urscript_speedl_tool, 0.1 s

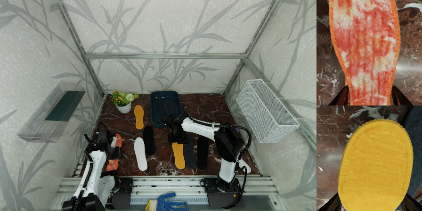R 127 818 348, 3 100 -7, 100 -3 5, 79. L -270 806 273, -2 98 21, 100 1 6, 57. Camera 878, 0 77 64, 100 0 0

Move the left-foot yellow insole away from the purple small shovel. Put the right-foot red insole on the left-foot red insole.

speedl(in_tool([-0.010, -0.062, 0.026, 0.00, 0.01, 0.03]), a=5) # right
rq_move(78) # right
speedl(in_tool([0.002, -0.052, 0.020, 0.00, -0.01, -0.03]), a=5) # left
rq_move(142) # left
